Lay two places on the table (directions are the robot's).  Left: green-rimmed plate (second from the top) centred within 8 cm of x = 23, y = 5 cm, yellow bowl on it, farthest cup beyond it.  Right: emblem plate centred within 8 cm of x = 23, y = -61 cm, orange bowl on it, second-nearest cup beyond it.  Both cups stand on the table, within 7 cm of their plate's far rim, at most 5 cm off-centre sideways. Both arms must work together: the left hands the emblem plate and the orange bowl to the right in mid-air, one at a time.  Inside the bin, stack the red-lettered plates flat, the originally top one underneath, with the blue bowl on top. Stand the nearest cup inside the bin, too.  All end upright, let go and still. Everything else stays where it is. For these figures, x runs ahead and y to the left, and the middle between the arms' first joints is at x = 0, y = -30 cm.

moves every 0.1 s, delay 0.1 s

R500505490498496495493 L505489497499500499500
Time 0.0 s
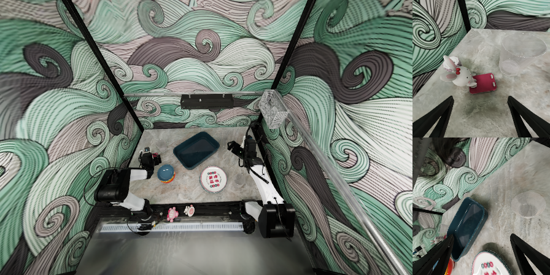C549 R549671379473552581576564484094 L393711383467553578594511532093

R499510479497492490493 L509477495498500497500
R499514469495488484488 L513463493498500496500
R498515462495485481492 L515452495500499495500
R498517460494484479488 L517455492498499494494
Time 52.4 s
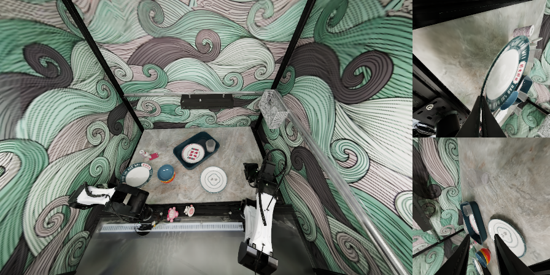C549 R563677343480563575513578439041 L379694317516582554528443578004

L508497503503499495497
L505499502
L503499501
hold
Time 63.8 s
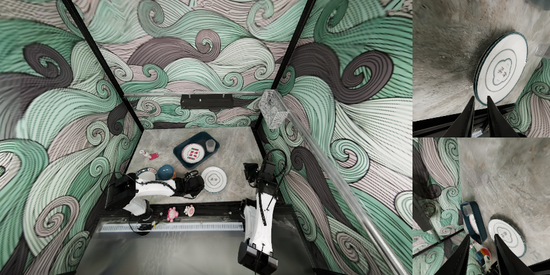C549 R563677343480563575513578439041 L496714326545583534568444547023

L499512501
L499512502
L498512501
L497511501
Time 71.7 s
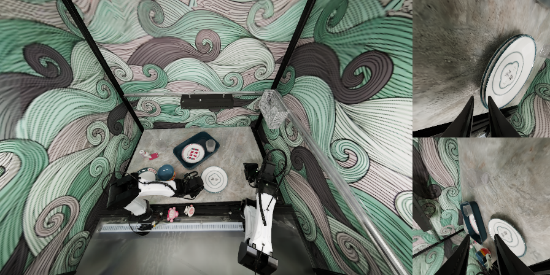C549 R563677343480563575513578439041 L494717325544583534569445547025

L501491499
L501492499
L501492500
L501491500
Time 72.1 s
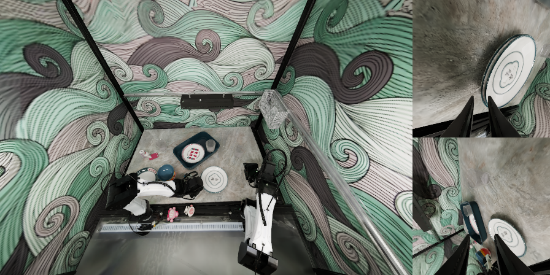C549 R563677343480563575513578439041 L494717325543584533569445547025

L502492500
L502494500
L502497500
L502498500
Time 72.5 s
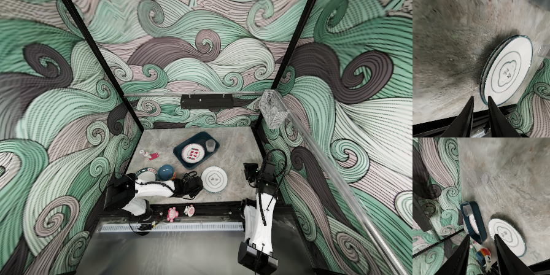C549 R563677343480563575513578439041 L493715325544583534569445547025

L503497500
L503498500
L502498500
hold
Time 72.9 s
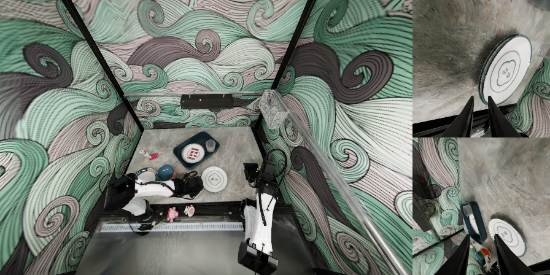C549 R563677343480563575513578439041 L494715325544583534568444547025

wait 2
L501503501
L503506502
L504508503
L505511504
L504512503
L505513503
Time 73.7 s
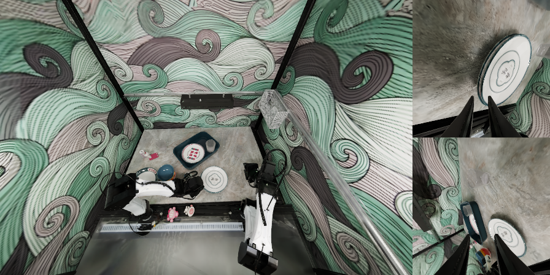C549 R563677343480563575513578439041 L495716325545583534568444547026

L505512503
L504512502
L503510502
L502507501
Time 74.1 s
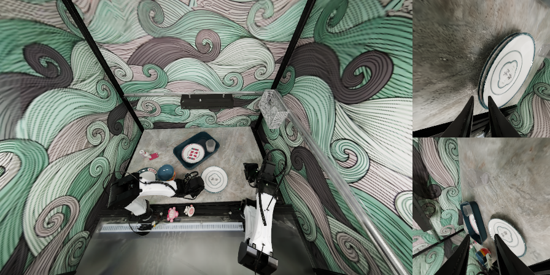C549 R563677343480563575513578439041 L496717325545583534568444547026

L502507501
L501508501
L501508501
L500506501
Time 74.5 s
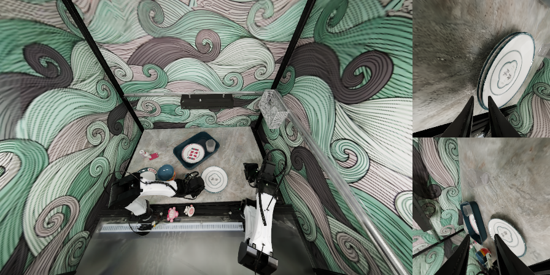C549 R563677343480563575513578439041 L496718326545583534568444547026

L500504500500501501484
L499502501500500501484
L499502501500500501491
L499501500
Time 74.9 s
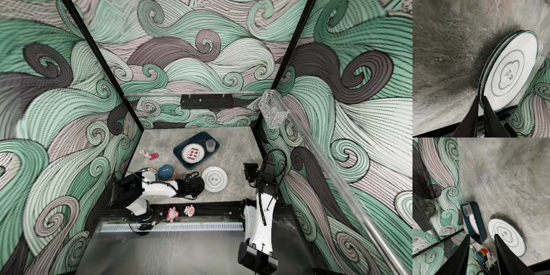C549 R563677343480563575513578439041 L497719326545583534568444547010

L499501501
hold
hold
hold
hold
L498501500
L498501500
L498501500
L498501500
hold
L498501500
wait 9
L499501499500500500509
L499501499500500500509
L499501499500500500505
hold
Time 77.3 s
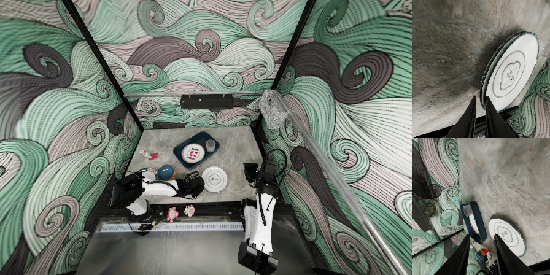C549 R563677343480563575513578439041 L496719326544583533569445547018

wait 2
L502500500
L503502501
L503503501
L504504502
L503503501
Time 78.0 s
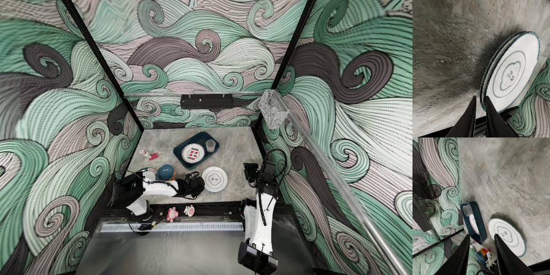C549 R563677343480563575513578439041 L496720326544583533568444547018

L502502501
L500501500
L498500499
L497499498
L495499496
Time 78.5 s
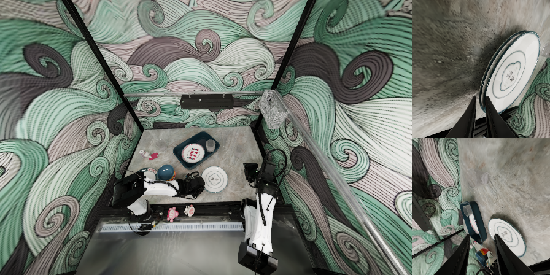C549 R563677343480563575513578439041 L497720326545583534568444547018

L494498496
L492497495
L492496494
L492497493
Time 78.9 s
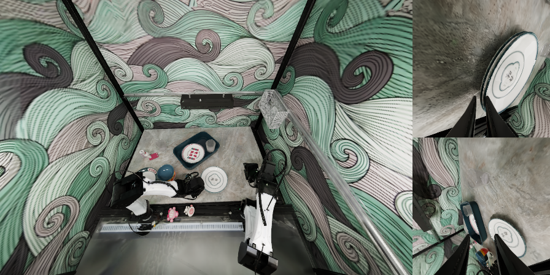C549 R563677343480563575513578439041 L496720326545582534568443547018

L493497494
L494498496
L495498496
L496498496
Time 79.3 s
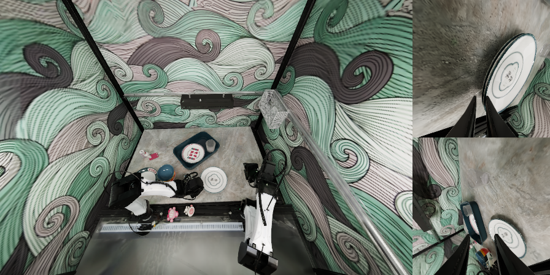C549 R563677343480563575513578439041 L495719325545582534568443547018

L496498496
L496498497
L496499497
L498499498
L499500498
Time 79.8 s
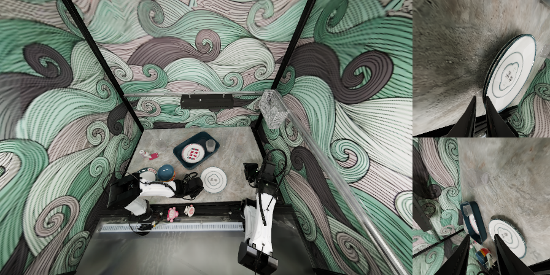C549 R563677343480563575513578439041 L494719325545583534568444547018

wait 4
L502500500
L503499501
L505499501
L506499502
L506498502
L506498502
L506499502
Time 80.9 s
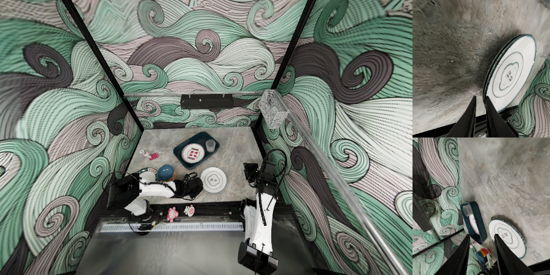C549 R563677343480563575513578439041 L494719325544583534568444548018

L506499502
L506499502
L507499502
L506498502500500499491
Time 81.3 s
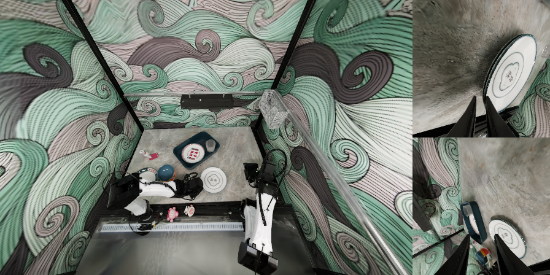C549 R563677343480563575513578439041 L494719325543584534569445548018

L505498501500500499491
L503498500500500499495
hold
hold
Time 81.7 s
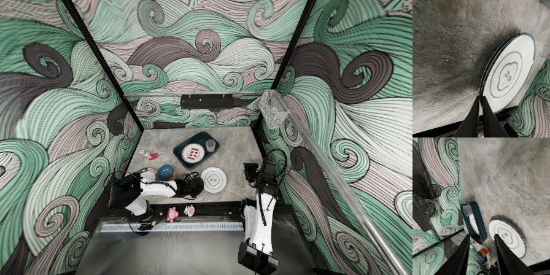C549 R563677343480563575513578439041 L495718325544583534568445548007

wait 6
L501500500500501500493
L500500500500501500493
hold
hold
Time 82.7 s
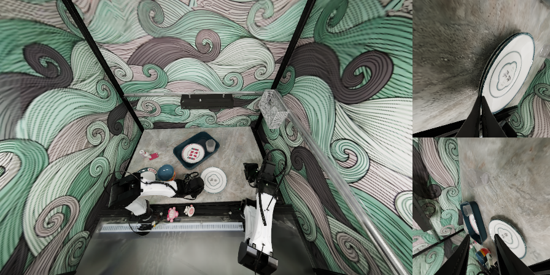C549 R563677343480563575513578439041 L495718325544583534568444548004

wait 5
R487500498500493500500 L500496499
R475500495500486500500 L500492499
R463500492500480500500 L500482499
R456500489500476500500 L499474500
R454500487500475500500 L500465506
R454500487500474500500 L502457513
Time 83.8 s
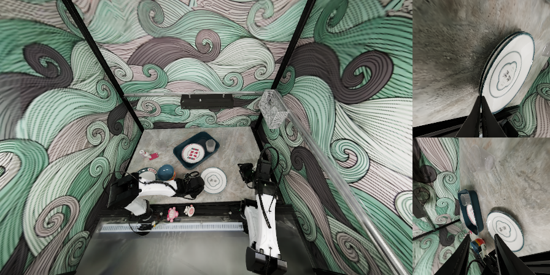C549 R550677341464563569527578443041 L494716324541586531571448548004

R458500487500476500500 L505450522503499496497
R461500488500478500500 L505447529504498495496
R475500493500486500500 L504448532504498496497
R487500497500492501500 L504451531504498497496
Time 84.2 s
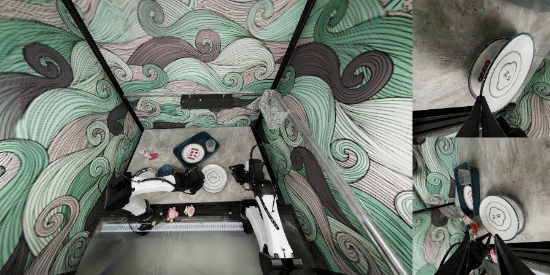C549 R538677337449563558540577451041 L495705330541586530571449548004

R496499501 L503462523503499497496
R497498502 L502467521503499497496
R497498501 L501472520503500498496
R497498501 L502471522503499497496
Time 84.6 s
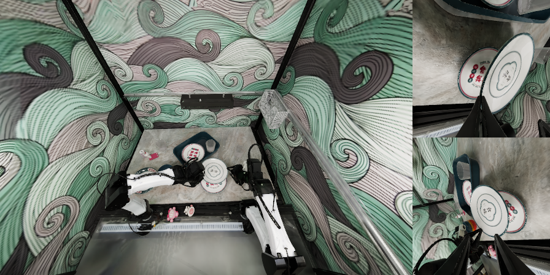C549 R537677337448564557540577451041 L495698335541586530572449548004

R498498501 L505473521504499496496
R498498501 L505477518504499497496
R499499501 L505480515503499497496
L505480516503498497496
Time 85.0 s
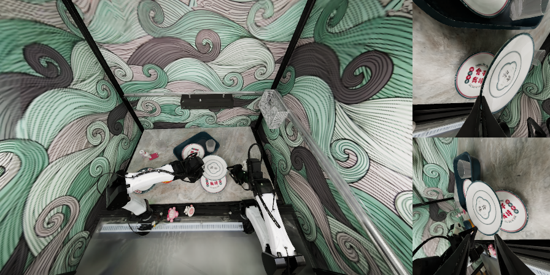C549 R536677338447563557541578452041 L495694339541586530572450548004

L505479517504498496497
L505479517504498496496
L505479516504498496496
L505480515504498496496
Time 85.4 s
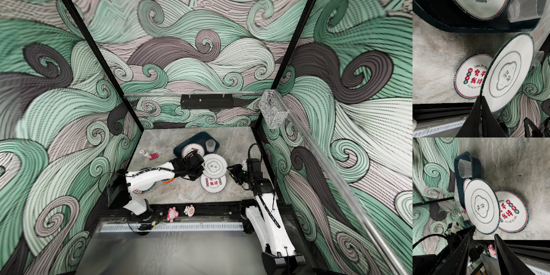C549 R536677338447563557541578452041 L495692341540587529572450548004

L505482513504498496497
L505484512504498496496
L505485511504498495497
L505485511504498495496
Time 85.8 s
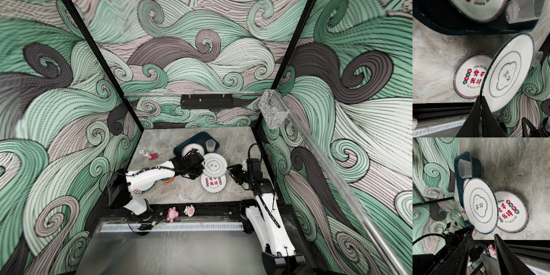C549 R536677338447563557541578452041 L495691342540587529573451548004

L505484511504497495496
L505484511505497495496
L505485510504497495496
L504488508504498496496
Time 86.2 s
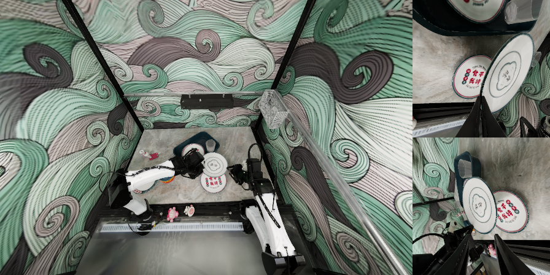C549 R536677338447563557541578452041 L496690343541586530572449548004

L503490507503498497497
L503492505503498497496
L502494503502499498497
L501496502
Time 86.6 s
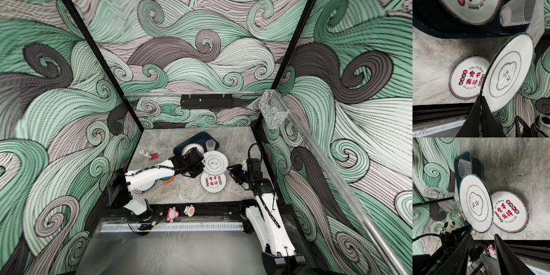C549 R536677338447563557541578452041 L497688344542585532570447547004

L500497500
L500497500
L500498500
L500498500
L500498500
L500498499
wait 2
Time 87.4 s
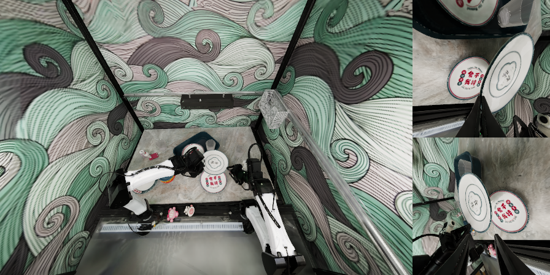C549 R536677338447563557541578452041 L497687345543584533570446547004

hold
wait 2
R497510504
R494519507
R494522508
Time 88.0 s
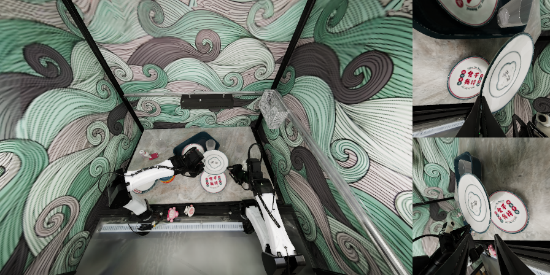C549 R536679338446563557541578452041 L497687345543584533570446547004

R494519510
R495512512502503500500
R495510511502503500500
R496509510
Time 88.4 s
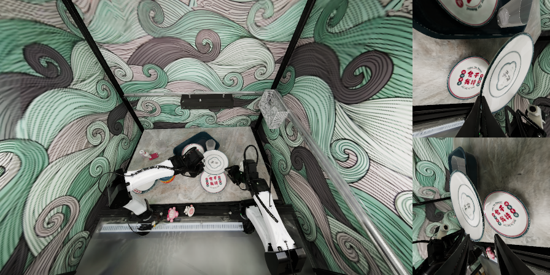C549 R534685340446563555541577452041 L497687345543584533570446547004

R497507509
R498505508
R497505507
R497505507
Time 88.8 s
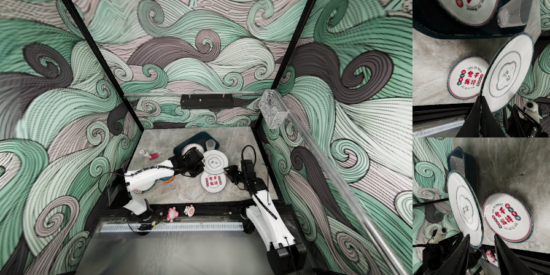C549 R533687342447563557541578452041 L497687345543584533570446547004

R496507507
R497505506
R498503504
R499501503
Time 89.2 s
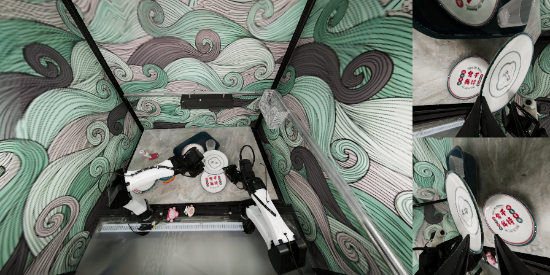C549 R532689343447563557541578452041 L497687345543584533570446547004

hold
hold
hold
hold
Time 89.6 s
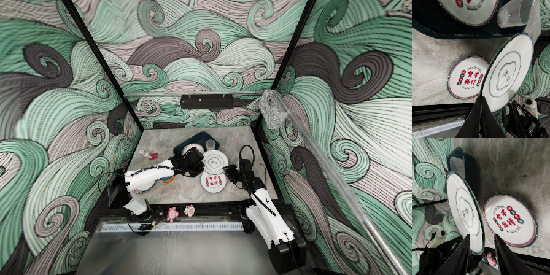C549 R532689344447563557540578452041 L497687345543584533570446547004

hold
hold
R500499500500500500465
R500499500500499500465
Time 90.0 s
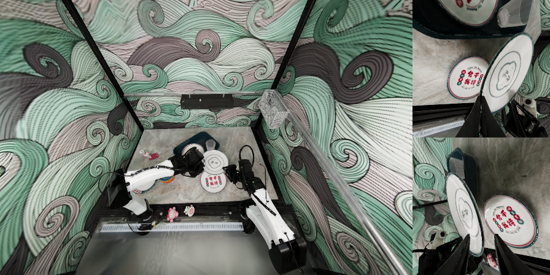C549 R532689344448563558540578451024 L497687345543584533570446547004

R500499499500499500483
hold
hold
hold
R499499499500499500496
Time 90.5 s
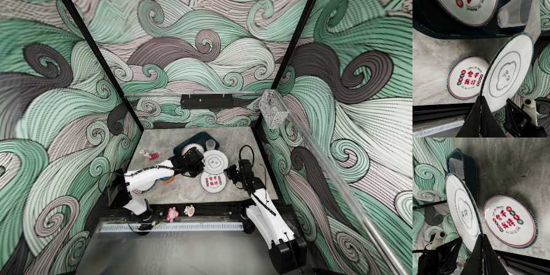C549 R532689344448563558540578451005 L497687345543584533570446547004

hold
hold
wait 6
L500501500500500500521
L500501500500500500521
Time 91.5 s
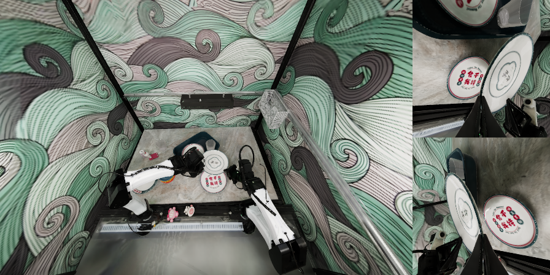C549 R532689344448563557540577451004 L497687345543584533569446547008

L499501500500500500515
R499495504 L498502499
R499494505503501501497 L498502499
R499494505503501501497 L498502499
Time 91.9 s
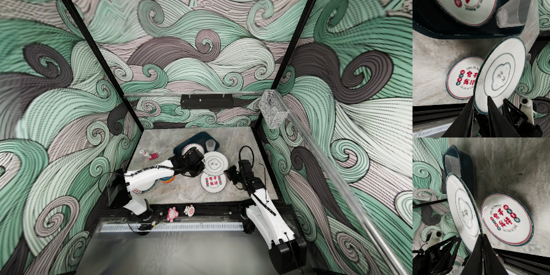C549 R532690342448565555542576450004 L497687345544584534569445547024

R499494505503501501497 L498502499
R499494505503501501497 L498502499
R499494505503501501497 L493489495
R500495504 L489476491
R500497502 L489480488499501501500
R500498501 L491489487499503501500
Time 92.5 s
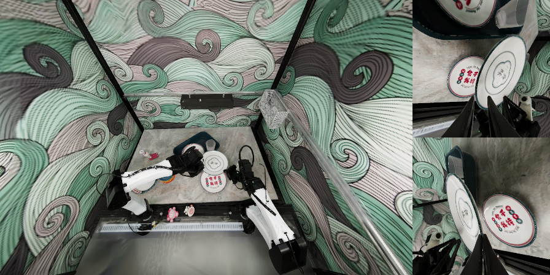C549 R532689343447563557541577452004 L495681344545582535568443546024

R513500500500503500497 L492516484498504502500
R525502498500505499497 L493536481498505503500
R536503496499506498497 L494548479497507503500
R538506490498504498497 L498546481499507501500
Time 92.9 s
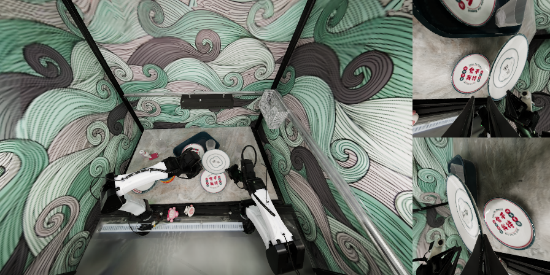C549 R539688345452562562536578450004 L492687339544584532571446545024

R535508485497501498497 L502539484500507498500
R532509483497499499497 L503537484501508497500
R529509482497497499497 L504536484501508496500
R527509482497496500497 L503537484501508496500
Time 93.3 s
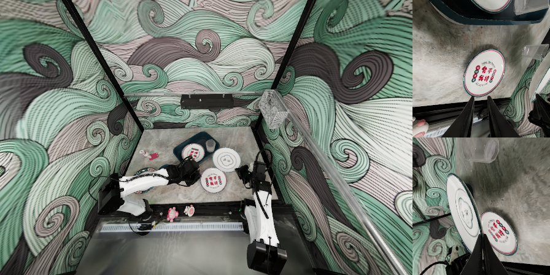C549 R555689344463563568533578446004 L491700334546584529573446541024

R525508482497496501497 L504535485501507496500
R523507483498496503497 L504532486501507496500
R521508483498496503497 L505520492501505497500
R519508485499496504497 L505513495501503498500
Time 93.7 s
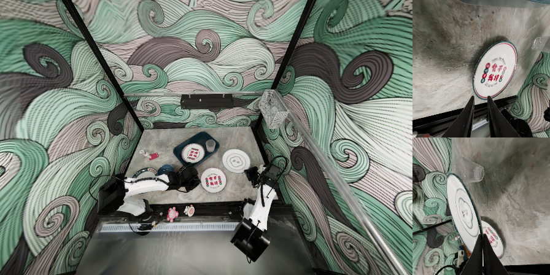C549 R570690342470566569532575442004 L490709329550583527574444537024

R505506487500494505497 L504509498
R500508489501494506497 L501511497
R497510490501495507497 L498513496499502502500
R498511491501497508497 L496514496498502503500
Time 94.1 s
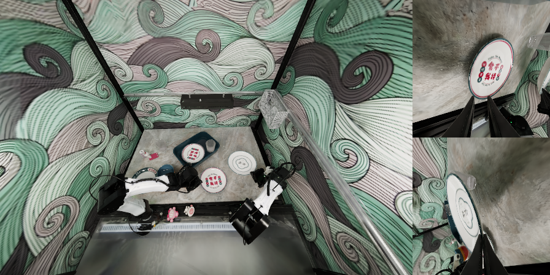C549 R578693341472568568534573441004 L492707330553580528572440535024

R496510491501498508497 L496513496498502503500
R492509493501498508497 L498509497499501502500
R489509494502497509497 L499504499
R488511494501498510497
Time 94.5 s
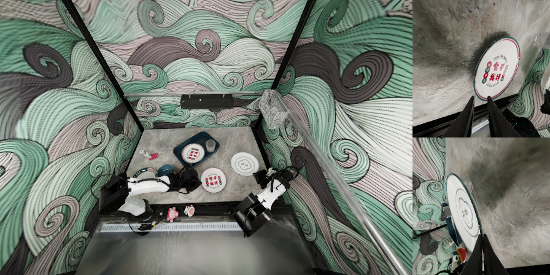C549 R582696340474568568535572441004 L491711329551582526574443535024

R487513493500498511497
R485513493500498511497
R484514493500498511497
R483513493500499512497
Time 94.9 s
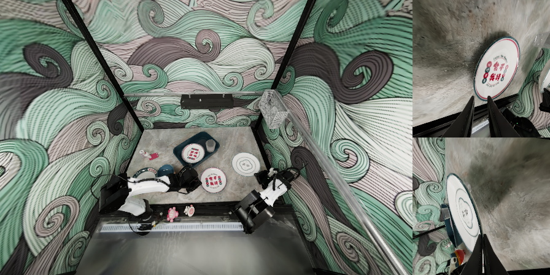C549 R584698340475568569536572441004 L491711329551582526574442535024

R482511493500499512497
R481508493500499512497
R479507493500498512497
R479507492500498512497
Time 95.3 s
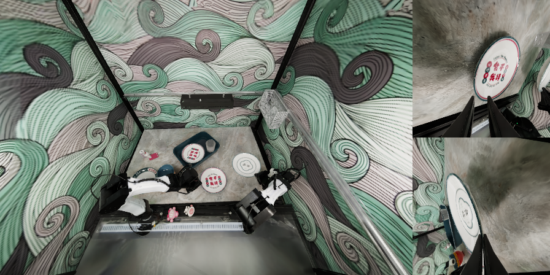C549 R585699340476568569536572441004 L491711329551582526574442535024

R478507492500498513497
R478507492500498513497
R479505493499498512497
R483502495499499509497
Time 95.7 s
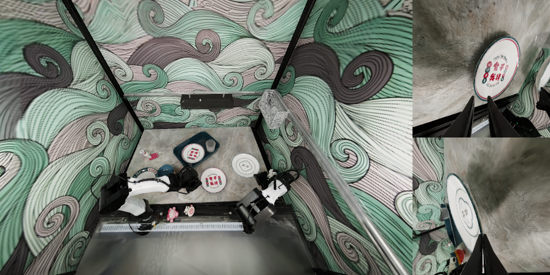C549 R582700339472567569533574442004 L491711329551582526574442535024

R489500496500500507497
R493500497499500504497
R496500498
hold
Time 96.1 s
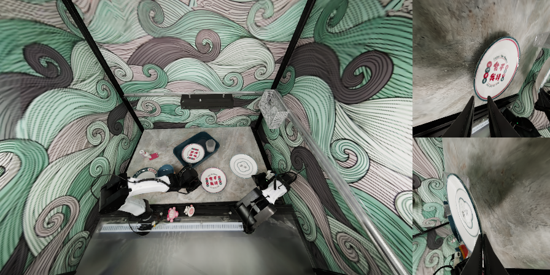C549 R580700338467565568529576442004 L491711329551582526574442535024

hold
hold
hold
hold
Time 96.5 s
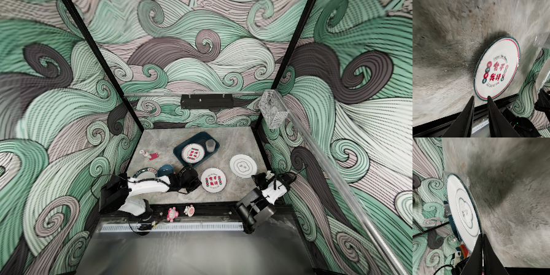C549 R579700338467565568529576442004 L491711329551582526574442535024

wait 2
R503513500 L501509500
R504526500500500500497 L502518500
R504538500501500501497 L504523500
R505542501 L507521502
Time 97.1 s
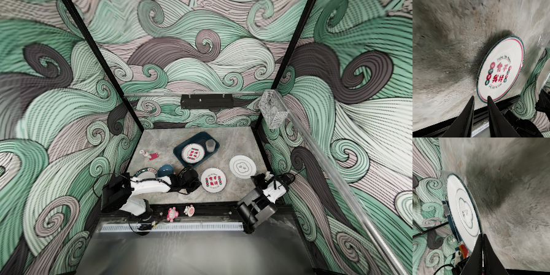C549 R578707337465566567526575440004 L491716328549583525575445536024

R507537504504500496497 L510512504
R509532506505499494497 L511506506502499497500
R510523507506499494497 L508501505501499497500
R510516507505499494497 L506498504
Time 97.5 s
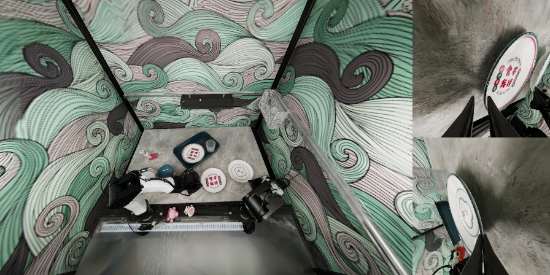C549 R578719337464565567525575439004 L492721328549583525576445535024

R509508506505499495497 L505496503
R506505503502500496497 L504496503
R504504501 L504496503
R502504500 L503496503
